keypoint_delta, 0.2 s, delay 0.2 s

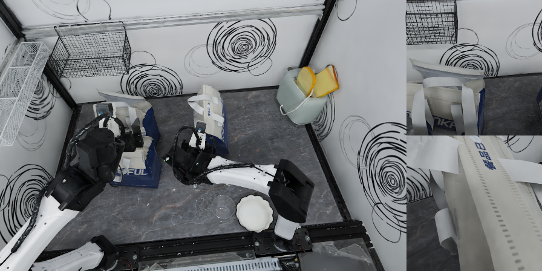R -29 722 479, 17 33 93, 97 13 -22, 10. L -249 545 415, -3 25 97, 100 1 2, 88. Camera 940, -2 83 56, 100 2 0

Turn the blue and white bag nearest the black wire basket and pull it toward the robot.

R512445508479538483459539490 L500500502506503499497502501
